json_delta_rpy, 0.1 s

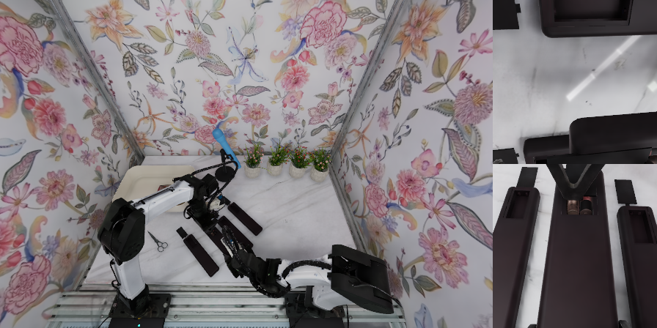R 164 -4 78, 59 58 -56, 71 -71 1, 47. L 269 109 87, -14 -5 -99, -70 -71 13, 83. Camera -112 -68 870, 68 0 -73, 0 -100 0

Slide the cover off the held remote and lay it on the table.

{"right": {"position": {"x": -0.3, "y": 0.1, "z": 0.5}, "grip": 0.02}, "left": {"position": {"x": 0.3, "y": 0.6, "z": -0.4}, "rotation": {"roll": 0.2, "pitch": 0.1, "yaw": 0.2}, "grip": 0.87}}
